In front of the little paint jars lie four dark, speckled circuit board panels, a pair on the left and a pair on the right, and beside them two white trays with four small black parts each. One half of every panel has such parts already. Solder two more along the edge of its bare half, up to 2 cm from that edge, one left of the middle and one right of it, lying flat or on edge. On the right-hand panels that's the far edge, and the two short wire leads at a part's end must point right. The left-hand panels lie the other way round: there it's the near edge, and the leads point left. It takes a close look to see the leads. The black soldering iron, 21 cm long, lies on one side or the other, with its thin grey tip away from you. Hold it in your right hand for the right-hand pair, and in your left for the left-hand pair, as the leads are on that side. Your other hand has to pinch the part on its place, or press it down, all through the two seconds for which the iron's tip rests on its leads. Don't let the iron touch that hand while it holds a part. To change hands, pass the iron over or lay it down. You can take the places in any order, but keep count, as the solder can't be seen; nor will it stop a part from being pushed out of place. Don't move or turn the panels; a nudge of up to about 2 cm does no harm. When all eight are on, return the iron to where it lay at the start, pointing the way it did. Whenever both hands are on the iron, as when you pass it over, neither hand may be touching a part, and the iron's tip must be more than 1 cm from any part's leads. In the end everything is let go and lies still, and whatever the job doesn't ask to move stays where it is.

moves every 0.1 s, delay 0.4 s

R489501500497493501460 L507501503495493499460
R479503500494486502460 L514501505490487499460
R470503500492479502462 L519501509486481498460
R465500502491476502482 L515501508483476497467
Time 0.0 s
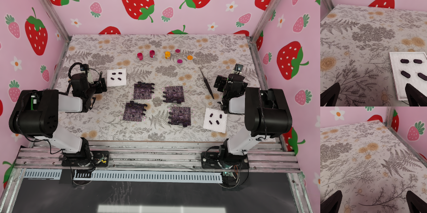C563 R586692390531544584594498466097 L411695388494548587599496509097

R462500504491474501491 L509509502480473497477
R461500505491473500500 L507516496477472497493
R460503503491472500500 L507518492477472496500
R460505501490471499500 L507517491477472496500
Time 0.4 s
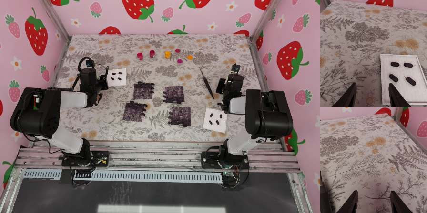C563 R580695388519551584598498479041 L421692393488554583598494518032

R461510501491472499500 L508515490478472495500
R462515501491473499500 L509513489478472495500
R472514499493480499500 L510514487479473494500
R482509499495487499500 L510513485479473493500
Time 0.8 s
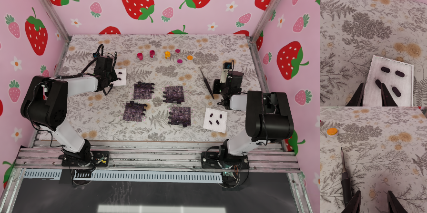C563 R570696389498559580600498504041 L428693397475569568591492541025

R490500501499493500500 L509514484480475493500
R493497504500495500500 L509514483481478493500
R494496504501496500500 L508513482483482494500
R495496505501497500500 L506513481485485496500
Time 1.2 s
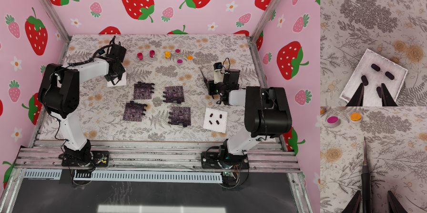C563 R562701389484566573597499523041 L434696400469581549578492562025

R496497504 L505511482487488497500
R498499502 L504511484488491497500
L504510487490492498500
L504509489490493498500
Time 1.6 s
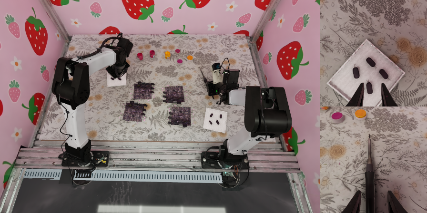C563 R560700389482566573597498526041 L438698401468589534564493577025

L504509489491493498500
L502507489492495499500
L499505487493497501500
L498503488493498502500
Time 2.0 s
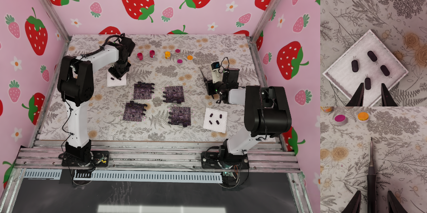C563 R560700389481566573596498527041 L440701401470592527557494582025

L498503489494499502500
L498503490494499502500
L498503490494500502500
L498502491495500502500
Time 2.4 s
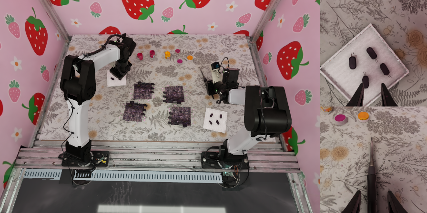C563 R560700389481566573596498527041 L441702400471593524554495584025

L499501493496500501500
L499501496
hold
hold
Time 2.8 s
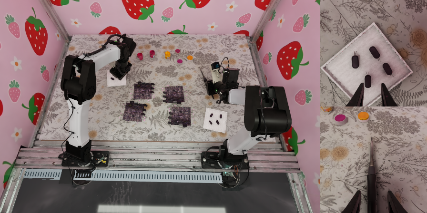C563 R560700389481566573596498527041 L441702399471593521553498585025

hold
hold
hold
R498501501500499500500 L499503501
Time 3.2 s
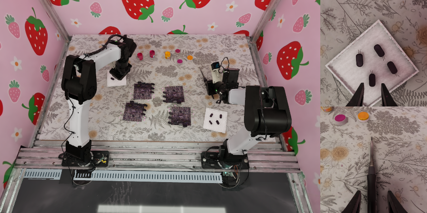C563 R560700389481566573596498527041 L440702398470594518553501585025

R496503502 L498507501501498500500
R496506502 L498509501
R496508501 L498511500
R498507502 L498511499
R499507502 L497510498
R499507501 L498509499
R499508500 L498507499
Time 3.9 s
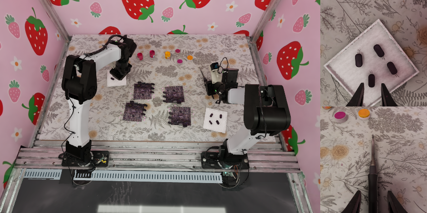C563 R559702389480567571596499528041 L441703398470594519553500585025

R499509498 L498507498
R499508497 L497506498
R499508495 L497505498
R499506495 L498504499
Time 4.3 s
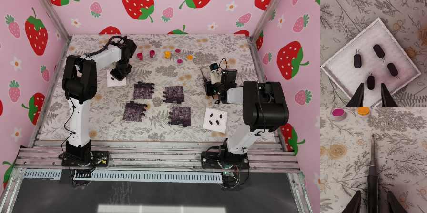C563 R559704391480566572596499528041 L441704398470594519552499585025

R499505495
R499505494
R499505494
R499505494
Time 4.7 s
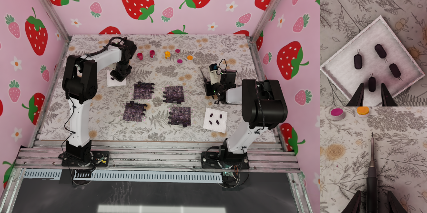C563 R559705391480566573596498528041 L440706398470594518552500585025

R499505495
R499502498
hold
hold
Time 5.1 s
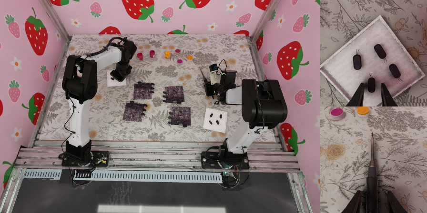C563 R559706391480566573596498528041 L441706398470594519552499585025

hold
hold
R500501499500500500460 L499499499500500501475
R500501499500500500460 L499499499500500501475
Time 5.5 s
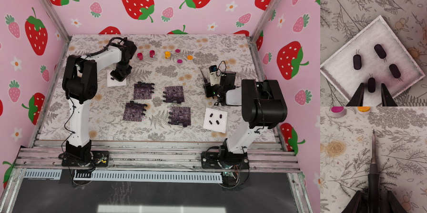C563 R559706390480566573596498528041 L441706398470594519552499585025

R500501499500500500482 L499499499500500501492
R501500500500500500486 L499499500500500500492
R501500500500500500486 L499499500500500500492
R501500500500500500486
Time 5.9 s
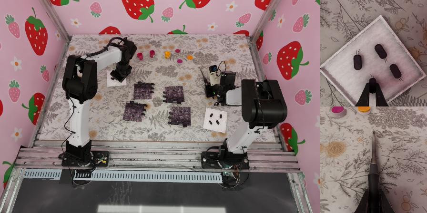C563 R558706390480565573596498528015 L440706398470594519552500585009

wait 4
R500497500 L500495500
R500492500 L500490500
R500485500 L500481500
R499479500 L501473501
R499469501 L509469500501509499492
R500462504 L516470497502517499492
R500460503502499500490 L522473492502523499492
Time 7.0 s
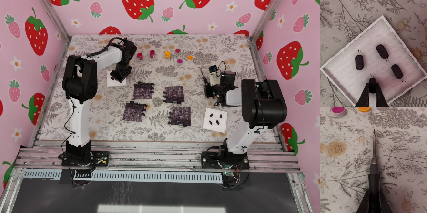C563 R558706390480566572596498528015 L440706397469594517552502585009

R499464499501498499490 L528476489503527498492
R498471494499493496490 L531480491504529497492
R497475491497489493490 L531483493504529496492
R497476490497485490490 L533484495504530496492
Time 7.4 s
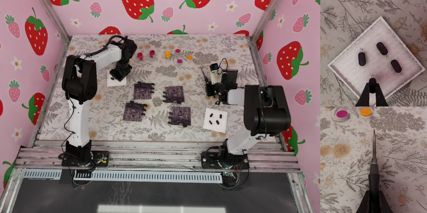C563 R559699389480566572596499528015 L442702395470594518560504580009

R496476488498483489490 L534485496504530495492
R496477486498483489490 L536484495504530495492
R497479484499482489490 L536485495504530494492
R497479483499482489490 L536484495504530494492
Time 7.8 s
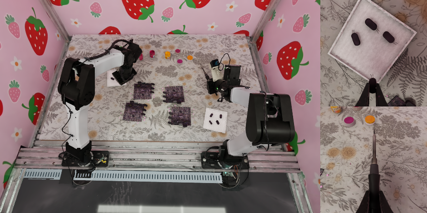C563 R558693387478569569593494535015 L449700389474594524579506561009

R497479483500482489490 L536484494504530494492
R497478483500482489490 L536484494504530494492
R497479482501482489490 L537484493504531493492
R496479482501482489490 L537484493504531493492
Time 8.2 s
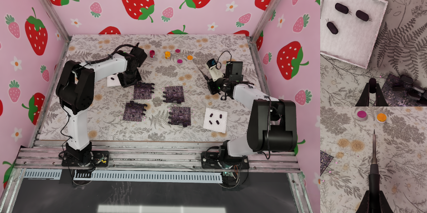C563 R556689382475574563585486550015 L457700385482594529593506537009

R496480481502482489490 L538484493504531493492
R495480481502482489490 L539484493504531493492
R495480481503482489490 L539484492504531493492
R495481481503482489490 L538484491504531493492
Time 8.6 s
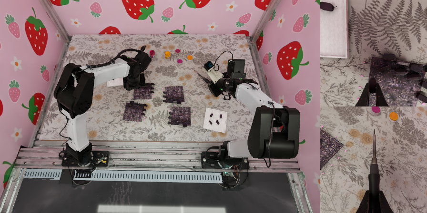C563 R556687376474577558574477564015 L465700380492595531599506510009

R495481481503482488490 L538483491504531493492
R496481481504482488490 L539483491504531493492
R496481481504482488490 L539483491503531493492
R497481481505482488490 L539483490503531492492
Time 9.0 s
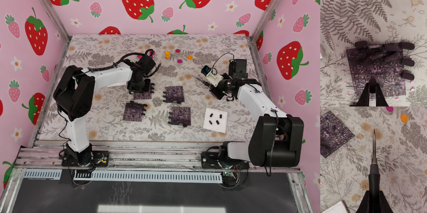C563 R555684371473580554560470574015 L473701376501595531598505482009

R498482480505483488490 L539483489503531492492
R498483480505483488490 L540482489503531492492
R498484479505483488490 L541482489503531492492
R498487479505483488490 L542482490503531492492
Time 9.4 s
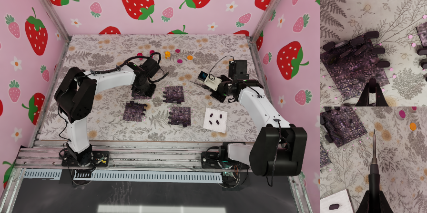C563 R553682365473581552543462582015 L481701372510596528589504455009

R498489478505483488490 L543482491503531492492
R498492475504485490490 L543484490502532492492
R497496472503487491490 L541489488501532493492
R497506468501492494490 L539493486500532494492
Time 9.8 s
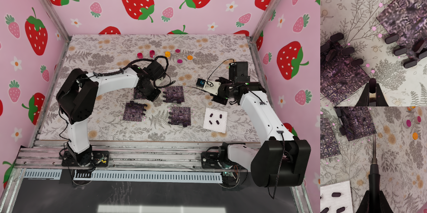C563 R552678359473581552524454585015 L488700366518596523574503433009

R497513466499495496490 L539494485500532494492
R499521471498498497490 L540494485500532494492
R500524477498499498490 L540493485499532494492
R501524484 L539495485499532494492
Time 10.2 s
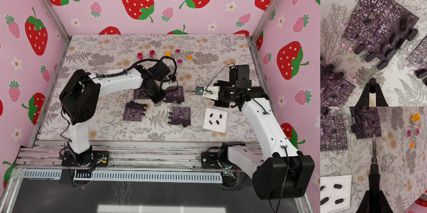C563 R550676353472580553509447584015 L498699363525595518553502415009

R500519490 L536497485499530494492
R500508497 L529497487499524494492
R498504500 L525498488499519494492
R498502502 L523497491499516494492
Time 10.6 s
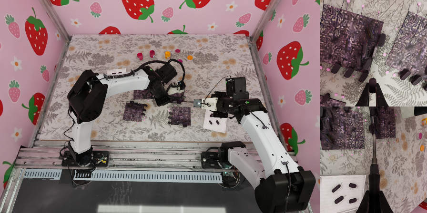C563 R550685344473582550505450586015 L506700359529595509527501404009

R498504501 L523497492499514493492
R499503501 L524497493499512493492
R499502501 L522496494499510493492
R498502501 L521496496499508493492
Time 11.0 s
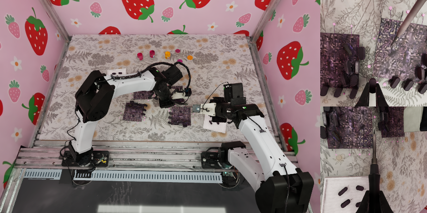C563 R549689343473582550504449586015 L511702355530595503509500400009

R497503501 L518496498499506493492
R497502501 L517495499499505493492
R499499501 L516495499499504492492
R500497502 L516495499499504492492
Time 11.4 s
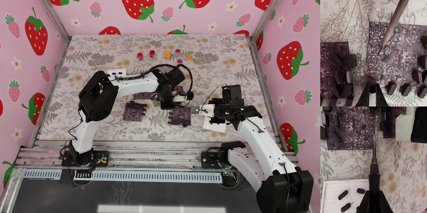C563 R549691343473582550504449586015 L513704354530596500502500400009

R501497501 L516494499499504493492
R501498500 L515495498499504493492
R501497500 L514495498499504493492
L514494498499504493492
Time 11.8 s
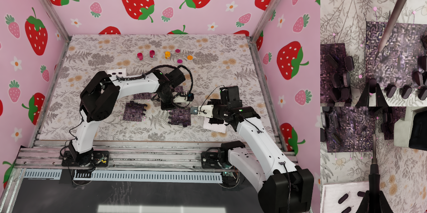C563 R548692344473582551504448585015 L513705354530596500500500400009

L514494498499503493492
L512495498499503494492
L510496499499502496492
L507497500
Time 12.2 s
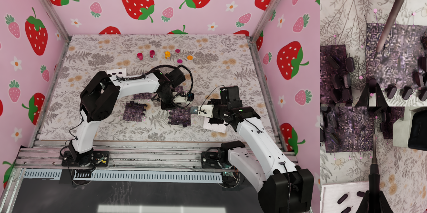C563 R548692344473582551505448585015 L514705354531595500500500400009

L504497501
L502498501
L500498501
hold
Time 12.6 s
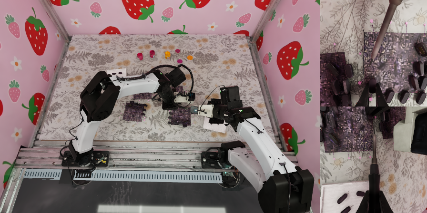C563 R548691344473581552506448585015 L516704353535594497497498400009

hold
hold
hold
hold
hold
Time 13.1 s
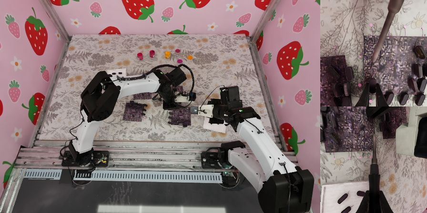C563 R548692344473582551506448585015 L517704353535593497497498400009

R497503500 L499502501
R495507500 L499503502
R496507500 L499503502
R497509501 L499505502
R498509502 L499507501
R498508503 L500508501
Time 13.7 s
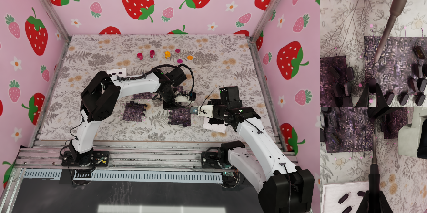C563 R547692343473582551505448586015 L517704353535593497497498400009

R498507503 L499509501
R497507503 L499509501
R497507502 L498510501
R498507502 L497511500
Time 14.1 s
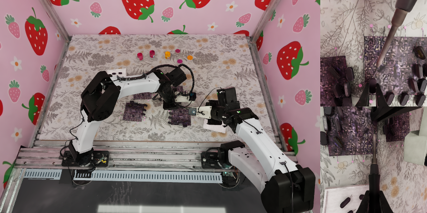C563 R546694343473582551505448585015 L517704353536593497497498400009

R500506503 L497510500
R500505503 L496509499
R500505502 L496509499
R500504502 L496509499
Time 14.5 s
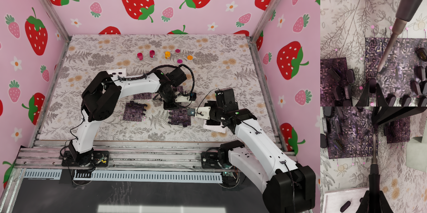C563 R545694343473581552505448585015 L518705354536593498497499400009

R500504501 L496509499
R500504501 L496508498
R500503501 L496506498
R500502501 L497504499
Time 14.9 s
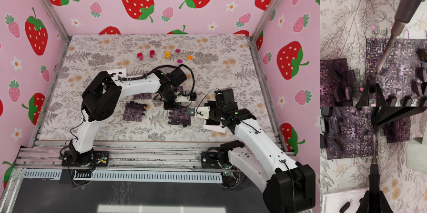C563 R545695343473581552505447585015 L518705354536593498497499400009

L497504499
L497504498
L497504498
L497504498
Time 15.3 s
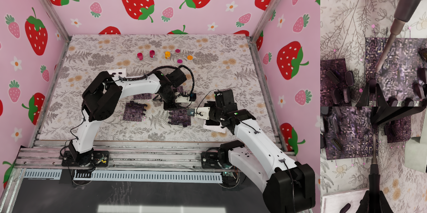C563 R545696344473581552506447585015 L518706354536593498497499400009

L497504498
L497503498
L496503498
L496504498
L496504498
L496504498
L497503498
L497503498
L496503498
L496503498
L496504498
L496504498
L496503498
L497503497
L497504497
L496504498
L496504498
L496503498
L496503498
L496503498
R500498500 L496503497499500502519
R500497500 L497503497499500502519
R502493500 L496502498499500502515
R504490499 L496500499
R507486500 L496498499
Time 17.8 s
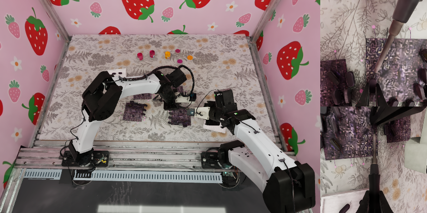C563 R545696344473581552506447585015 L518706354537593498497499400012

R509482501 L496496498
R509480502 L496490498
R509480501 L496483498
R509484500 L496474498
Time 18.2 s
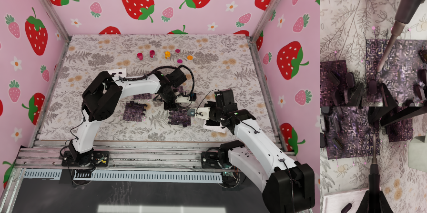C563 R546696343473582551507449586015 L518706354537593498497499400027

R509488499 L498464500
R509490499 L499455505502492498500
R509490500 L498449509503484497500
R510489501 L490451513504477496500
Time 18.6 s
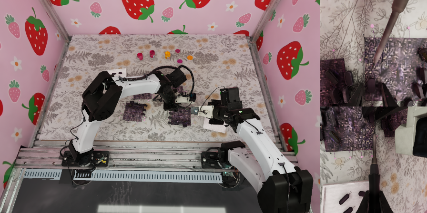C563 R550692343474582551508449585015 L516706353534594496497497400027

R510488501502497499490 L485452517505473495500
R511489501501497499490 L478460521505470495500
R511490501501497500490 L473469524504469496500
R511491501501497500490 L473476526504468496500
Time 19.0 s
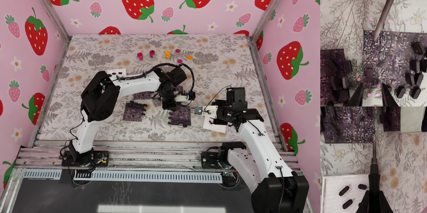C563 R553692343474582552508448585015 L514701353531595498506496400027

R510493500501496500490 L475478527505469495500
R505496500501496500490 L477477527506469495500
R502497500501496500490 L477475527507469494500
R498498500501496500490 L477475528508468494500
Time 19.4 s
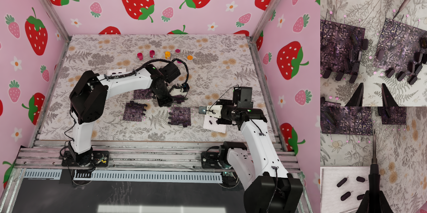C563 R558691343475582552509448585015 L505697356528596506532497405027

R498500500 L476476528508468494500
L476477528508468494500
L476477529507469494500
L475478528507469495500
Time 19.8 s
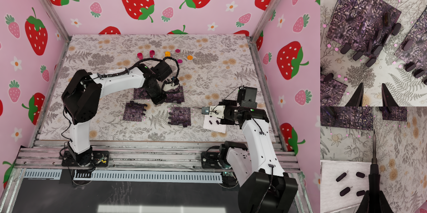C563 R559691343474581552507448585015 L495698361524596513556497417027

L475478528508469495500
L474478527508468496500
L473478526508468496500
L472478527508468496500
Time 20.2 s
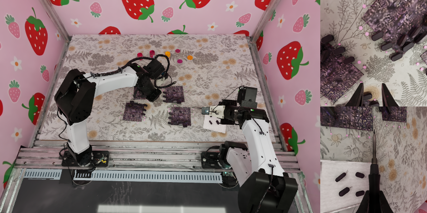C563 R559691343474581552506447585015 L486698366518596521577499436027

L470479526508468496500
L470479526508469497500
L470479525508469497500
L470479525508469497500
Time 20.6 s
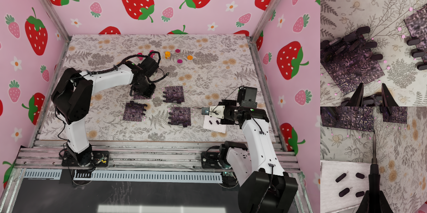C563 R559691343473581552505447585015 L478699372510596526592501460027

L469480524508468498500
L468481524507468498500
L468482524507469499500
L469483526507469499500
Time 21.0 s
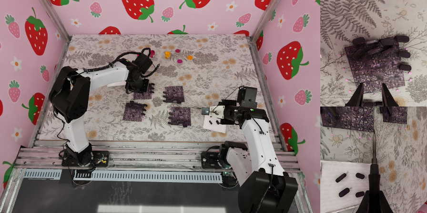C563 R559691343473581552505447585015 L468699377503595530599501487027

L469485527506469500500
L469488525505469500500
L468489524505468501500
L467489522505469501500
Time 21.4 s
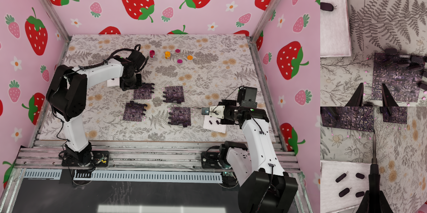C563 R559691343473581552505447585015 L459698382494595531599501516027

L467489522505469501500
L466490521505469501500
L465491521504468502500
L467492520504470502500
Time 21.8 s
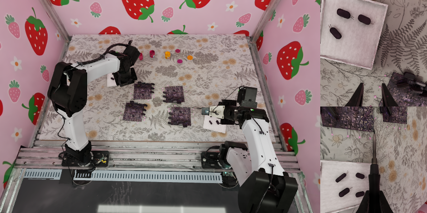C563 R559691343473581552505447585015 L450699387485595528590501543027

L471492517504473502500
L475491513504477502500
L482489510504484502500
L485490510504487502500
